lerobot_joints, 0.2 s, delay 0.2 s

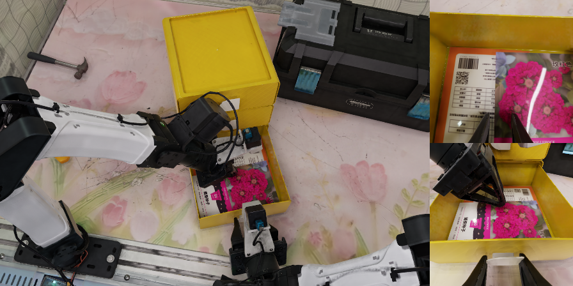R joints 100 92 29 -4 64 65, 102 -36 43, 85 32 -43, 35 -94 1, 38. L joints -48 91 42 -7 9 17, 219 14 33, 23 -54 -81, -92 -39 -1, 25. Camera -107 0 744, 47 7 -88, 16 -99 1
{"right_j1.pos": 100.3, "right_j2.pos": 92.2, "right_j3.pos": 28.7, "right_j4.pos": -4.4, "right_j5.pos": 63.7, "right_j6.pos": 65.4, "right_grip.pos": 41, "left_j1.pos": -48.3, "left_j2.pos": 91.1, "left_j3.pos": 41.8, "left_j4.pos": -6.6, "left_j5.pos": 9.0, "left_j6.pos": 17.0, "left_grip.pos": 27}

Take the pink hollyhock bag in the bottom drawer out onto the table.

{"right_j1.pos": 100.1, "right_j2.pos": 92.2, "right_j3.pos": 28.7, "right_j4.pos": -5.0, "right_j5.pos": 63.9, "right_j6.pos": 65.2, "right_grip.pos": 29, "left_j1.pos": -48.4, "left_j2.pos": 91.2, "left_j3.pos": 40.4, "left_j4.pos": -6.3, "left_j5.pos": 9.1, "left_j6.pos": 16.9, "left_grip.pos": 28}
